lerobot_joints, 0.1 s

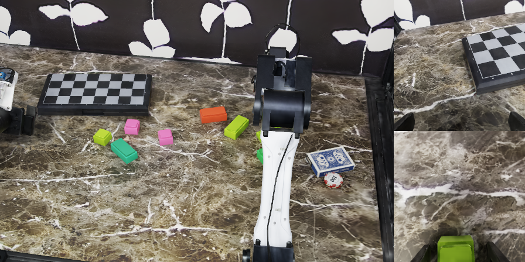R joints 4 125 84 -15 6 9, 530 -295 16, 56 -8 -83, -13 -99 0, 56. L joints 3 90 22 43 -1 9, 387 325 72, 90 5 -42, -1 -99 -14, 93. Camera -565 -276 937, 73 12 -67, 16 -99 0
{"right_j1.pos": 4.2, "right_j2.pos": 124.6, "right_j3.pos": 83.9, "right_j4.pos": -15.2, "right_j5.pos": 5.5, "right_j6.pos": 8.5, "right_grip.pos": 60, "left_j1.pos": 2.7, "left_j2.pos": 90.3, "left_j3.pos": 22.2, "left_j4.pos": 43.2, "left_j5.pos": -0.9, "left_j6.pos": 9.4, "left_grip.pos": 100}

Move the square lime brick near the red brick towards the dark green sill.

{"right_j1.pos": 4.2, "right_j2.pos": 124.6, "right_j3.pos": 83.9, "right_j4.pos": -15.2, "right_j5.pos": 5.5, "right_j6.pos": 8.6, "right_grip.pos": 18, "left_j1.pos": 2.7, "left_j2.pos": 90.3, "left_j3.pos": 22.2, "left_j4.pos": 43.2, "left_j5.pos": -0.9, "left_j6.pos": 9.4, "left_grip.pos": 100}
